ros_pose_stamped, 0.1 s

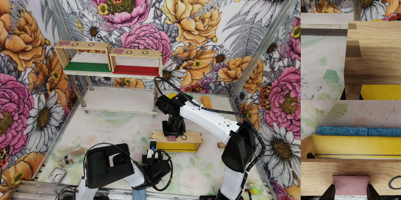R 264 -85 141, -1 -4 -100, 2 -100 4, 44. L 258 11 52, 98 -1 -20, -1 -100 -1, 7. Camera -113 50 790, 69 -3 -72, -1 -100 4
right_pose: {position: {x: 0.2639, y: -0.0846, z: 0.1408}, orientation: {x: 1.000, y: 0.010, z: -0.007, w: 0.020}}
right_gripper: {position: 0.0436}
left_pose: {position: {x: 0.2582, y: 0.0108, z: 0.0519}, orientation: {x: -0.773, y: 0.007, z: -0.634, w: 0.000}}
left_gripper: {position: 0.0069}

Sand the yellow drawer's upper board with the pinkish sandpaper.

right_pose: {position: {x: 0.2600, y: -0.1389, z: 0.1289}, orientation: {x: 0.998, y: 0.011, z: -0.030, w: 0.057}}
right_gripper: {position: 0.0324}
left_pose: {position: {x: 0.2526, y: 0.0221, z: 0.0246}, orientation: {x: -0.786, y: 0.067, z: -0.612, w: 0.054}}
left_gripper: {position: 0.0000}
